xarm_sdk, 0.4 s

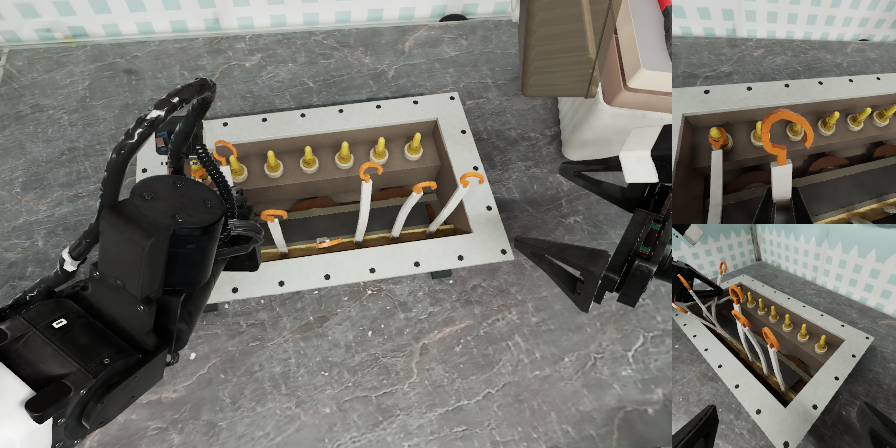R 268 -196 208, 62 70 -35, 74 -67 -1, 93. L 338 114 146, 82 -17 -54, -14 -98 11, 10. Camera 102 23 565, 42 -5 -91, -9 -100 1
right.set_servo_cartesian([268.0, -196.4, 208.2, -177.9, -69.5, 46.2])
right.set_gripper_position(850)
left.set_servo_cartesian([338.3, 114.4, 145.7, 168.4, -56.5, 1.9])
left.set_gripper_position(87)

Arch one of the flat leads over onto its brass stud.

right.set_servo_cartesian([267.9, -196.3, 208.1, -177.7, -69.5, 46.0])
left.set_servo_cartesian([336.3, 122.3, 106.9, 169.8, -31.3, 1.8])
left.set_gripper_position(0)
